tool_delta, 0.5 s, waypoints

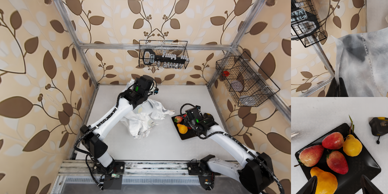R 325 767 391, 20 80 56, 95 -1 -32, 66. L -46 530 542, -17 37 91, -29 87 -40, 2. Camera 890, 0 78 62, 100 0 0

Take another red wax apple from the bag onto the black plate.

R500500500500500500501 L507504493508494508498
